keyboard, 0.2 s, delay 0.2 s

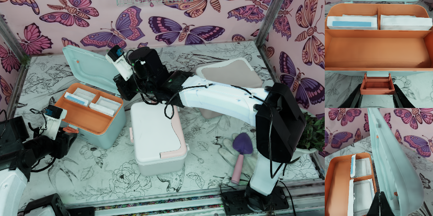R -143 551 475, -73 46 51, 58 1 82, 0. L -304 658 341, 31 64 70, 92 -1 -39, 43. Camera 782, 0 83 56, 100 0 0

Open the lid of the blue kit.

L> x13
